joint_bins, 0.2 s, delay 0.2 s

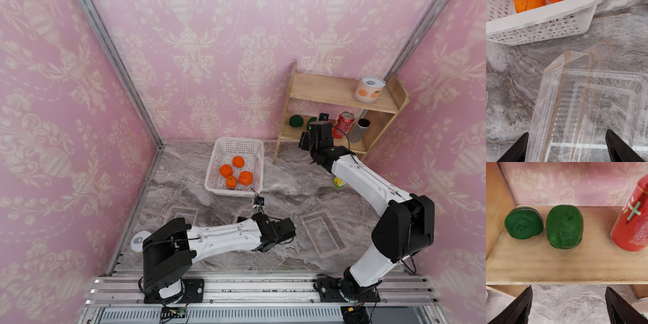R joints 17 101 87 -17 29 16, 511 -241 266, 85 -27 -45, -29 -96 1, 74. L joints -70 102 71 -59 -37 -60, 204 44 103, 57 20 -80, -7 -95 -29, 75. Camera -53 66 798, 63 0 -77, 0 -100 0

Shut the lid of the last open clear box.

128 128 128 128 128 128 199 127 131 147 111 130 124 198
